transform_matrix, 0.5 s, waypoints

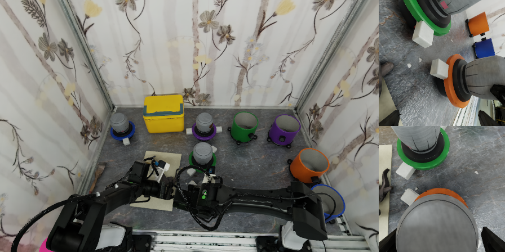R 169 -16 134, 57 -11 -81, -18 -98 1, 98. L 195 116 75, 10 -85 -51, -35 -51 78, 99. Camera -133 39 920, 63 2 -77, 2 -100 -1
right matrix: 0.800 -0.176 0.574 0.169 -0.140 -0.984 -0.107 -0.016 0.583 0.005 -0.812 0.134; gripper: 0.098
left matrix: 0.930 -0.353 0.100 0.195 -0.104 -0.513 -0.852 0.116 0.352 0.782 -0.514 0.075; gripper: 0.099

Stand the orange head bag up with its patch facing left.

right matrix: 0.801 -0.168 0.574 0.175 -0.138 -0.986 -0.095 -0.013 0.582 -0.003 -0.813 0.120
